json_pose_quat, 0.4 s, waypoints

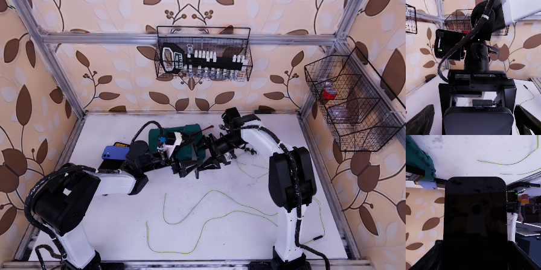R 332 -35 188, -22 84 -49, -97 -26 -1, 71. L 333 -24 235, 27 -96 4, -96 -27 0, 92. Camera -145 -45 895, 64 -1 -77, -1 -100 1
{"right": {"position": [0.332, -0.035, 0.188], "rotation": [0.311, -0.686, 0.522, 0.400], "gripper": 0.071}, "left": {"position": [0.333, -0.024, 0.235], "rotation": [0.435, 0.555, -0.417, 0.574], "gripper": 0.092}}

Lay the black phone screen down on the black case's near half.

{"right": {"position": [0.333, -0.036, 0.188], "gripper": 0.050}, "left": {"position": [0.330, -0.024, 0.221], "rotation": [0.433, 0.557, -0.423, 0.569], "gripper": 0.093}}
